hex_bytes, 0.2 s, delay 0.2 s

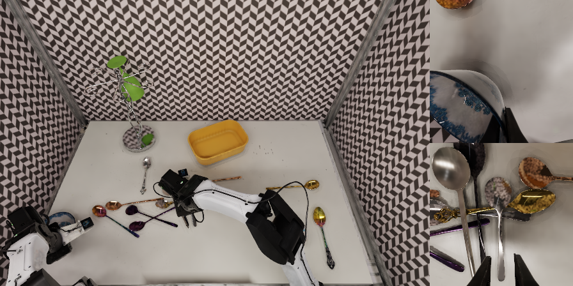R -86 839 384, -8 95 31, 95 -2 30, 27. L -492 842 257, -19 94 28, 55 34 -77, 5. Camera 889, 0 78 62, 100 0 0

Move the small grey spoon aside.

8047F68778017FD7F7B3687E86272A7F07DF7F2FFF
